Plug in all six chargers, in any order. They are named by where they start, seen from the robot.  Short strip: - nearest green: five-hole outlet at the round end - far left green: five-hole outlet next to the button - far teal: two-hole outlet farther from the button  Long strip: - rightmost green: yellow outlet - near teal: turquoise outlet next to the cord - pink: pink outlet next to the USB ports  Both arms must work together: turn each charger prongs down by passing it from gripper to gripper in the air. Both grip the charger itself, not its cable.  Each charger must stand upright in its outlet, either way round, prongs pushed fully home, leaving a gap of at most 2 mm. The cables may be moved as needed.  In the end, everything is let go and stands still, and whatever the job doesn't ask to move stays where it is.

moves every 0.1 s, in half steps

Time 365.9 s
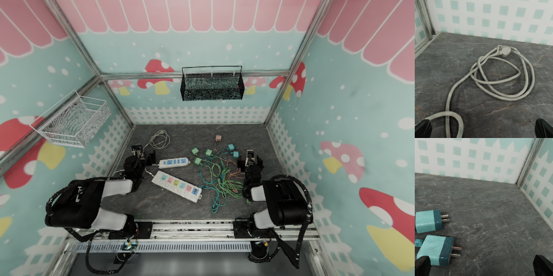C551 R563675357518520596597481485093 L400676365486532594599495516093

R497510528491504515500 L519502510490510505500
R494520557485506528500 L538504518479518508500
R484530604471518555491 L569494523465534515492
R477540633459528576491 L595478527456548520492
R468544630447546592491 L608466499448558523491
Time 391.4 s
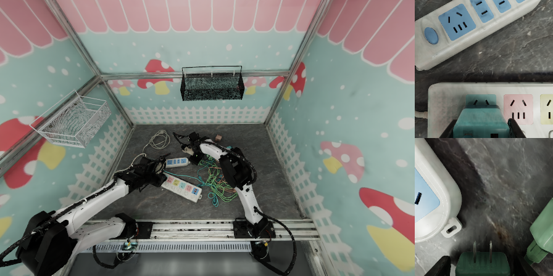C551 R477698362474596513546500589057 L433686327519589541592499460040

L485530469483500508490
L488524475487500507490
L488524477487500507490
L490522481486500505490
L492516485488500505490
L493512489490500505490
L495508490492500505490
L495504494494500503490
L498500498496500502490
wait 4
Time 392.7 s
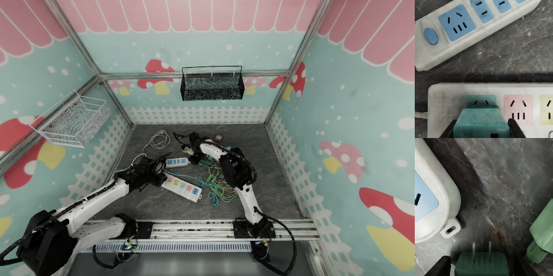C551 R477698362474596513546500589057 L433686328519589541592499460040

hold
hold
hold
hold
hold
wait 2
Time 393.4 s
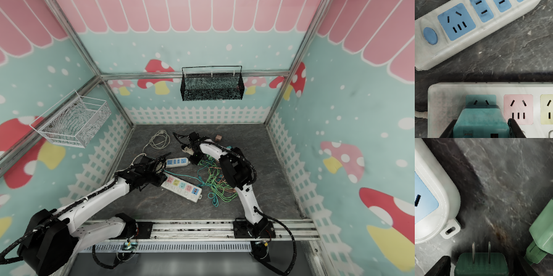C551 R477698362474596513546500589057 L433686328518590540592499460040

hold
R502500500500500500460 L500498498500500500517
R502500498500500500460 L500498498500500500517
R502500500500500500461 L500498498500500500515
R502500500500500500461 L500496502
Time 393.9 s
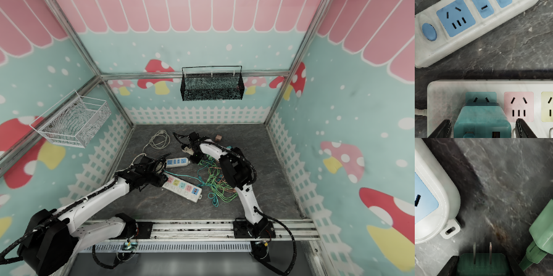C551 R477698362474596513546500589040 L433687327518590539592499460056

R502500500500500500460 L502496504
L502496502
R496486504508502515490 L498470496
R493472509515502531490 L497446490
R487434507532504559490 L492398483504498500500
R479396508544506580490 L490364477
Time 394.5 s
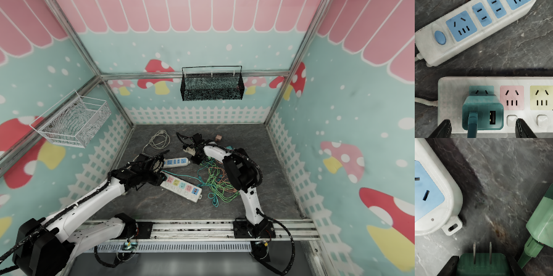C551 R478696361462590520547500588041 L432676326519589541592499460056

R470362519543522588490 L494344480502502504500
R452328541539538595490 L496344482501506506500
R449344553507552592490 L526374518512530517500
R464378548472558587490 L553406551525552528500
R481422536440556580490 L588458582546570536500
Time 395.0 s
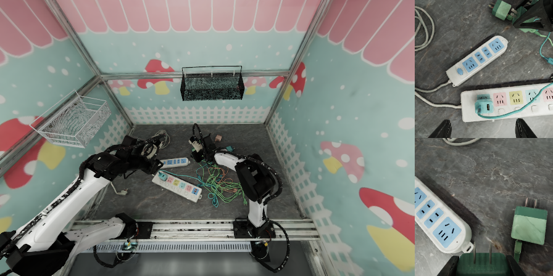C551 R475681365437567539567523571041 L438646332522584549585509447056

R499452528421554574490 L611484604564578538500
R500464524410550569490 L626512598587578532500
R498476518404548564490 L636532591605574526500
R501484508397544560490 L626556554620564516506
R504486502393542557490 L618544533635558503506
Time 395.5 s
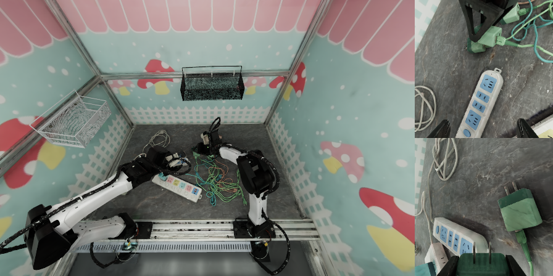C551 R480681370427562528567572516040 L457662340533568565545549425060

R508484501395540553490 L611526562620540490508
R508480501396540550490 L611528588603530484505
R504474498412532543490 L598530593581520482506
R499472494427524537490 L581526587563512482500
R493468493452512527490 L556492559550508481500
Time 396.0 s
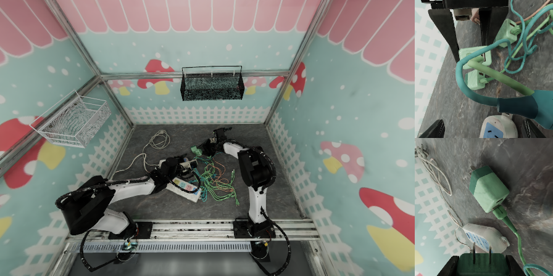C551 R484683371420557517547578458040 L470678352542545579532574440069

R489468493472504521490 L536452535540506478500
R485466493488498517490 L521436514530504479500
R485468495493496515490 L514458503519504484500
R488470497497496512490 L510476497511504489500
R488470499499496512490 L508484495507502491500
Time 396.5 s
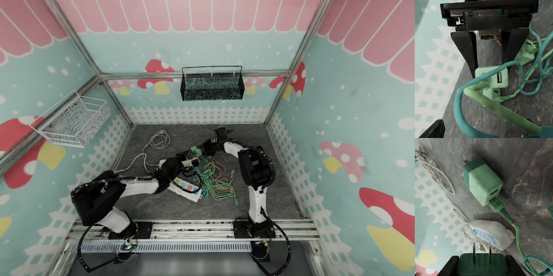C551 R484681371418555514542575449040 L473672356546531583537579450069

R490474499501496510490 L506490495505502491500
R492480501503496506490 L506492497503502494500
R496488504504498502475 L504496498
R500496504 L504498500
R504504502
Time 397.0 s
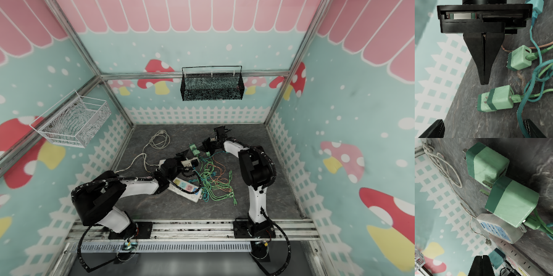C551 R482678371415551512539577449000 L474671356547528583538579452069

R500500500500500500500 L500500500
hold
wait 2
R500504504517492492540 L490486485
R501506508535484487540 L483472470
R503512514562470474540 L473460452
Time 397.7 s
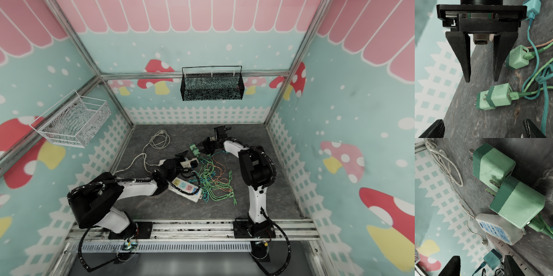C551 R482677371415551513542580458043 L473669353548528583539578451069

R506520518581460462519 L466448443
R506528516594448451511 L462460445
R507536513599442444500 L461476450499496506500
R511540511597436440500 L471496469497496506500
R517546510594434438500 L480508484495494509500
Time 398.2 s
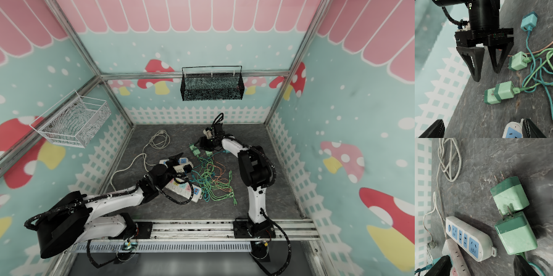C551 R482677375424561520565573522057 L468661344551525583540578452069

R519544510579442444500 L488510497495494507500
R519542506563450450500 L490506499497496506500
R514538501538466462500 L490500501498496504500
R510534499522480474500 L492498501
R508530497508490483500 L492494501
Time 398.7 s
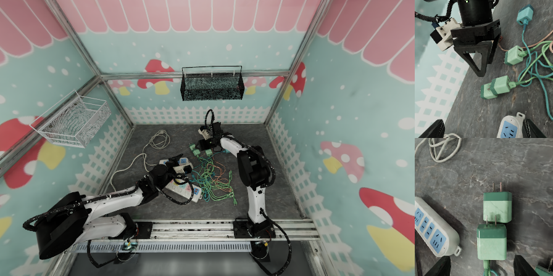C551 R484679377431569524566546559057 L467663343549529582538578450069

R506530495501496488500 L494492503
R506528495499498488500 L498494502
R506528495497500490500 L500496502
R504522496497500492500
R502514496 L502496502
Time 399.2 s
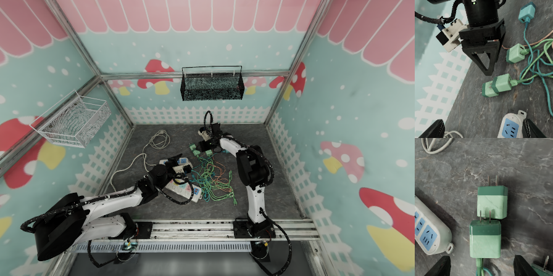C551 R485682377434572523567542561057 L467662343548529583538578451069

R500504498 L502496502
L502496502
L502496502
L502496502
L502496502
L502496502
L502496502
L502496502
L502496502
L502496500
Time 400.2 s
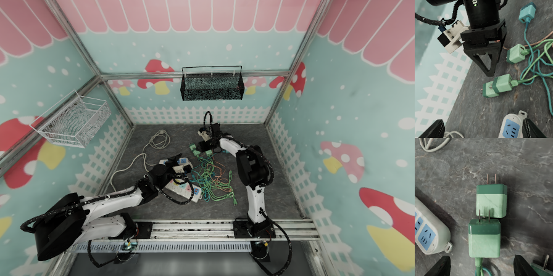C551 R485682377435572523568542561057 L467662343548528583538579451069

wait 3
R490516503502502500500
R482532506504502498500
R471544511
R471550511
R477542514
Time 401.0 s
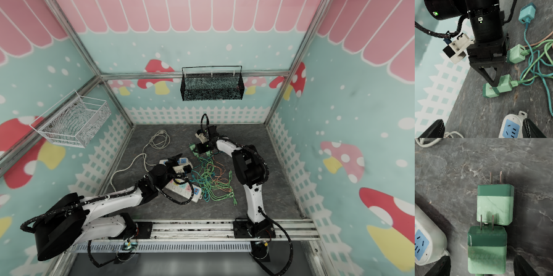C551 R481689376436573522568541561057 L467662343548528583538579451069

R482526518
R484514522506504501500
R482506524506504503500
R482502522506504503500
R484502520506504503500
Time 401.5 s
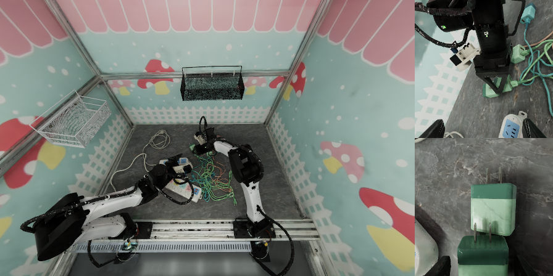C551 R478693377436574522569542560057 L467662343548528583538579451069

R484502520506502501500
R484504520506502501500
R486504519506502501500
R491500515506502501500
R495498515506502501500
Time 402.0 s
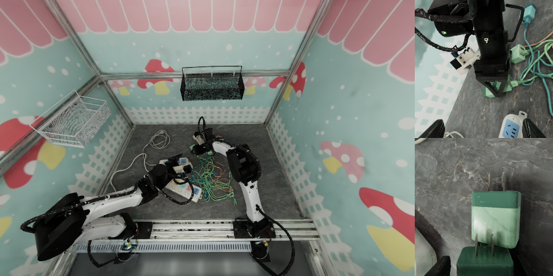C551 R476695378436573522568541560057 L467662343548528583538579451069

R497498512506502501500
R497498512506502501500
R497498512
R499498510
R501500506
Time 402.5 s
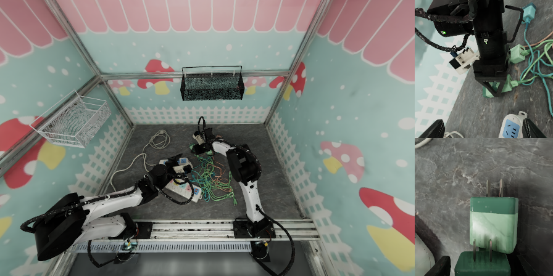C551 R476694380436573524569540561057 L467662343548528583538579451069

hold
hold
hold
hold
hold
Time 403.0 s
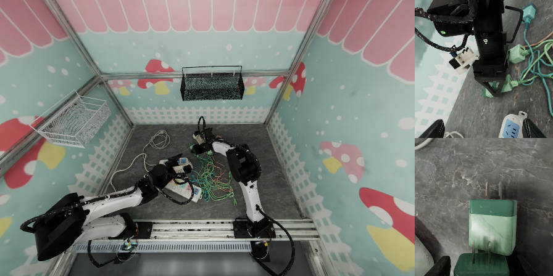C551 R476694380436572525569540561057 L467662343548528583538579451069

R500500500498500500460
R500500500498500500460
R500500500500500500461
R500500500500500500461
R500500498500500500461
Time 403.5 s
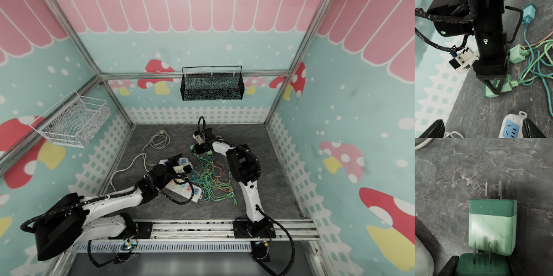C551 R476694380436572525569540561040 L467662343548528583538579451069

R500498500
R500474502512502501490
R498448504524506502490
R498398504541514510490
R498350504554522517490
R499350506518536536490
R499370512481544556490
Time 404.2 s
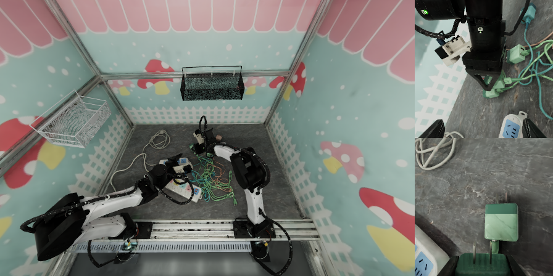C551 R476682379435565540573538557040 L467662343548528583538579451069

R507422507442548562490
R513470489414544563490
R518486482397542560490 L508506519
R514492475389538559490 L516514539
R509494471387534555490 L527530566
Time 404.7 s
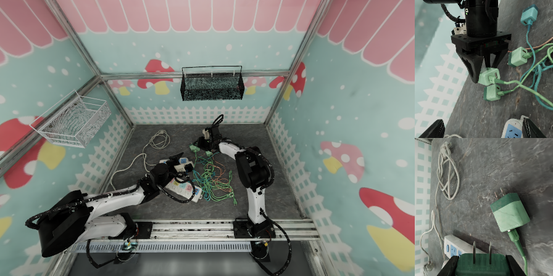C551 R479678379425559531563578505040 L469662346548528583539579452069

R509496467384532552490 L530548583
R507494469402526542490 L526546578
R505488473417520534490 L522536562
R500484476446512523490 L513518535502506500500
R498482482467504515490 L508512517
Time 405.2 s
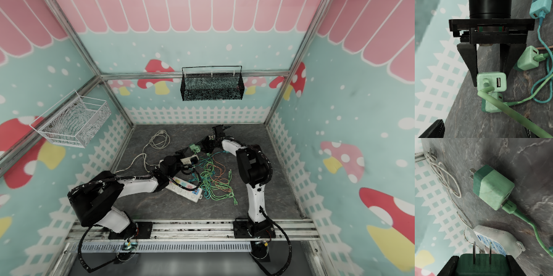C551 R481680376418555516543578455041 L473668358547528584540578452069

R497482486483500512490 L503514506
R497482490489498509490 L500518504
R497484490493498507490 L498520504
R497484492495496507490 L498520504
R497486494496496504490 L498520502
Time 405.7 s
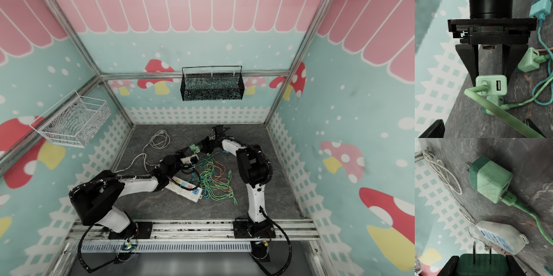C551 R480679374416553513541576450041 L473669359548528583539578451069

R498488496 L500514500
R500494498 L500506500
hold
hold
hold
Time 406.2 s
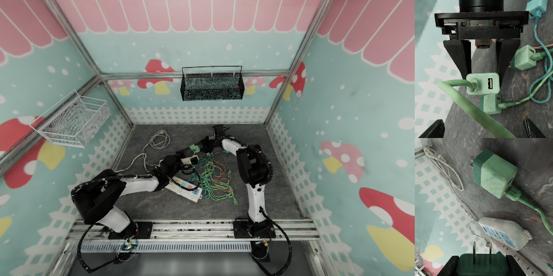C551 R480678374415552512540577450041 L473670359548529583538578450069

hold
L504508516500498498500
L509516533500496496500
L517520547499496494500
L521516546499496494500
L517504532499498492500
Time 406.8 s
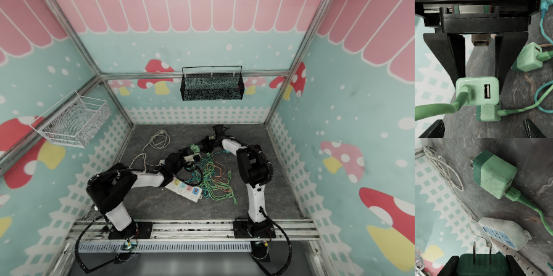C551 R480678374415552512540576450041 L476675365547530583538578450069

L519496526499498492500
L516492523499496492500
L516494523499496494500
L514498519500496496500
L511500513
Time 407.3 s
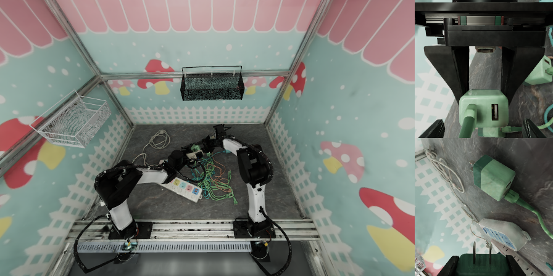C551 R481678375416552513540577449041 L480674370548528583540578451069

L513502509
L515500509
L517500508
L515502507496496498500
L508506503494496499500
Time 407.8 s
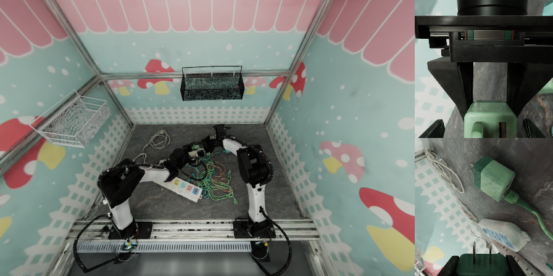C551 R481678375416552513540577449041 L482672372549526583541578452069

L504510500494496501500
L500512498494494501500
L500510498494496501500
L500512498494494501500
L500512500494494501500
L500510500496496502500
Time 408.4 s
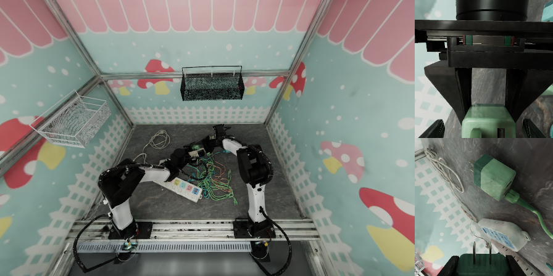C551 R481678375416552513540577450041 L482673372548527583542577451069

L498508500
L496506500
L498506498
L500504498
hold
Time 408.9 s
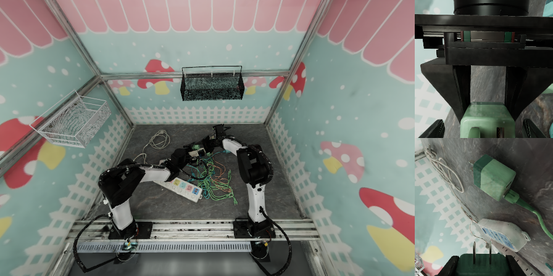C551 R481678375416552513540577450041 L482673372547528584542577451069

hold
L506504495498500500483
L509506493498500500483
L509506493500500500460
L506506495500500500460
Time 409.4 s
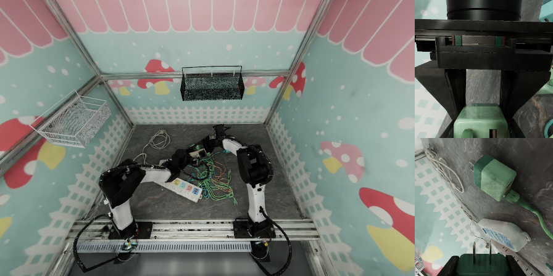C551 R481678375416552513540577450041 L483674371547528584542576451040

L502502500500500500461
L502502500500500500461
L502500500500500500461
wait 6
R500498500500500502518
R500498500500500502518
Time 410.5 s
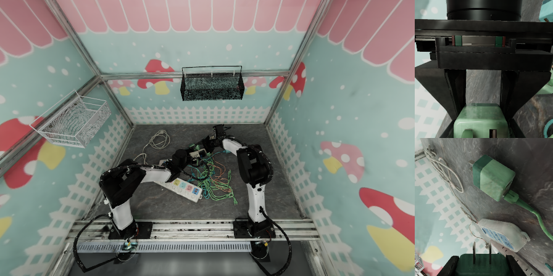C551 R481678374416552512540577450049 L483675371546529584541576451040

R500498500500500502516
R502498504 L500490500
R502496504 L500488500
R502496504 L500488502
R503496506 L500488500
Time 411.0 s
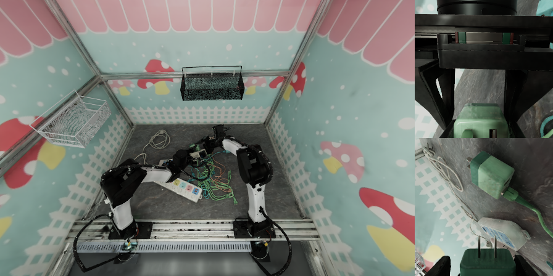C551 R481678374415552512540576449057 L483676371546530584541576450040

R502496504 L500488500
R526484503 L500488500
R551472503504500498500 L500490500
R591456503497506490500 L500490500
R627446508490514481500 L500490500
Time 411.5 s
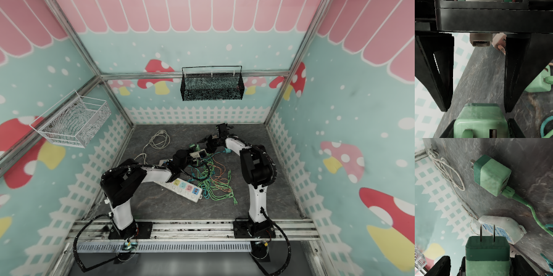C551 R488675374416553513540576449057 L483676371546530584541576450040

R639478525469536453500 L502496504489494489490
R632512539453554426500 L505504508472488483490
R607542528450554420500 L503512510447472471490
R589572505448550425500 L499518508428458463490
R585604486445548431500 L483520494416442460490
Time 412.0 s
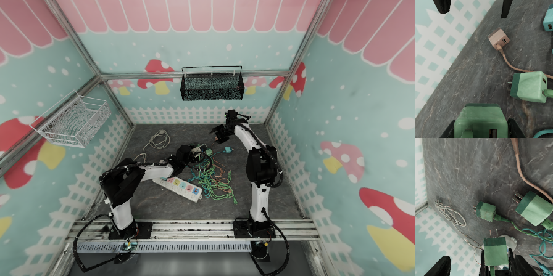C551 R507667384442577526543556429057 L485676374542542581557557441040

R585604484445546435500 L468522477408430459490
R583580490456546436500 L447514455406416463490
R586558492464544435500 L432508440408408467490
R589548485469544435500 L412498420415398474490
R591548481469542433500 L396492406420392482490
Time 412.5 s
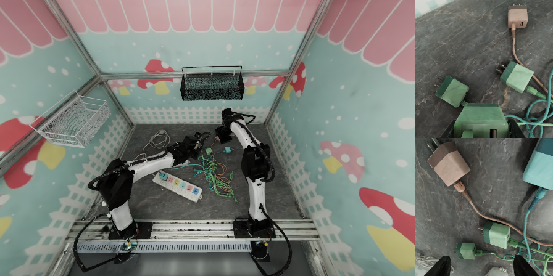C551 R518673386474594522537531412057 L480674369522572566591509460040

R592552477469542433500 L381494397429390489490
R592552477471540432500 L373498394439390496490
R590554471471538434500 L389526416456418504490
R589550469474536436500 L412548442473448511490
R583548470476532438500 L436546466485472512490
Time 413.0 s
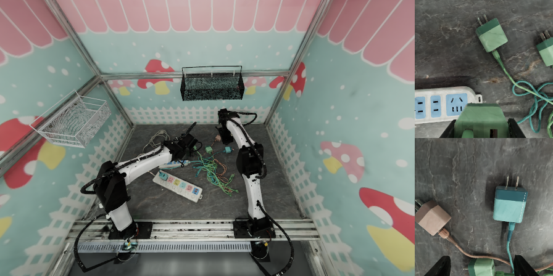C551 R529677386507598517524515404057 L467675357501587549600495506040

R579546470478528442500 L448540477489484513490
R564548472479520454500 L457524488495490511490
R550550473478514464500 L461516494497492510490
R538552476479510472500 L461516492497492510490
R532554481480508476500 L463512492497494510490
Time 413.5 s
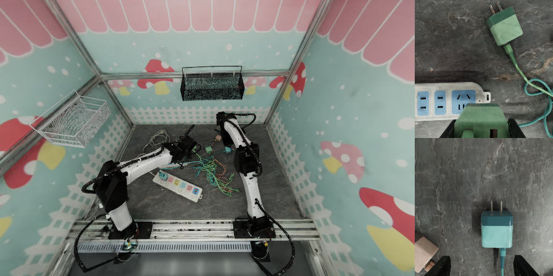C551 R534682385522597511517507402057 L465678357499588547599496509040

R530546479482506478500 L465510491497494510490
R528536479484504479500 L467508489495494513490
R526526479486504481500 L467506489495494513490
R526524479486504481500 L467506489495496513490
R526524479486504481500 L467506489495496513490
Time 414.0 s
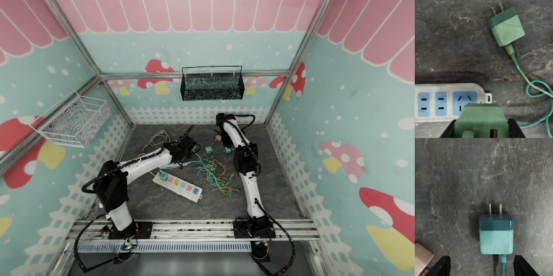C551 R535684385524597509516505401057 L464679357498588547599496510040

R526524479486504481500 L469506489495496511490
R524522480486502483500 L475506488497496510490
R517514484491502487500 L483504490497498506490
R511502491495500492500 L491502493
R506496495 L498502496
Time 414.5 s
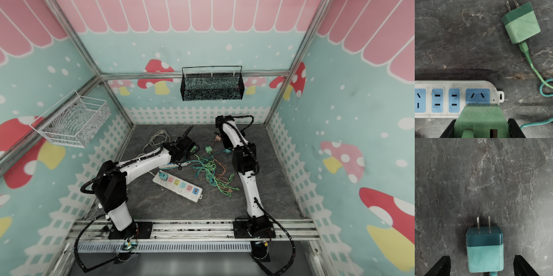C551 R538688383531595503515498401057 L461679356494589545599501512040

R502496500
hold
hold
hold
hold
